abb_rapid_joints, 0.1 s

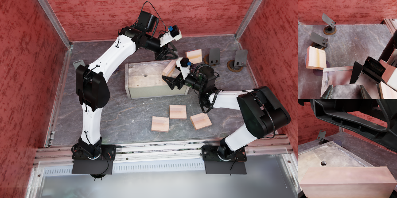R joints 25 92 34 52 -30 -1, 353 -52 182, 58 81 -12, 81 -58 -3, 86. L joints -30 120 117 -44 47 38, 394 -68 263, 3 -87 -50, -100 -3 0, 36. Camera -138 35 845, 46 2 -89, 1 -100 -1
T_ROB_R: MoveAbsJ [25.2,92.1,33.6,51.5,-29.9,-0.9], vmax, fine, tool0;
T_ROB_R: g_MoveTo 85.9;
T_ROB_L: MoveAbsJ [-29.8,120.0,117.2,-44.2,47.4,38.1], vmax, fine, tool0;
T_ROB_L: g_MoveTo 35.6;

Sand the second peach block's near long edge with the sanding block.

T_ROB_R: MoveAbsJ [25.1,91.3,33.9,52.7,-29.9,-1.3], vmax, fine, tool0;
T_ROB_R: g_MoveTo 45.6;
T_ROB_L: MoveAbsJ [-29.3,119.7,116.4,-44.6,47.6,38.8], vmax, fine, tool0;
T_ROB_L: g_MoveTo 31.2;
